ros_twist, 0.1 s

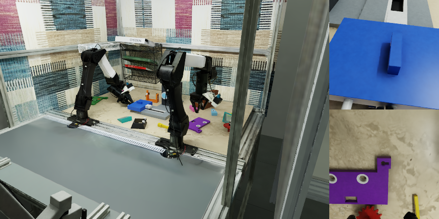R 194 -344 135, 1 0 -100, -97 25 -1, 50. L 315 173 32, 5 -88 -48, -99 -9 5, 1. Camera -864 -705 576, 82 44 -37, 47 -88 0

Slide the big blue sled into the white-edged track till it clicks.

right_twist: {linear: {x: 0.000, y: 0.000, z: 0.000}, angular: {x: 0.00, y: 0.00, z: 0.00}}
right_gripper: {position: 0.050}
left_twist: {linear: {x: 0.006, y: -0.046, z: 0.001}, angular: {x: 0.00, y: -0.01, z: -0.07}}
left_gripper: {position: 0.002}
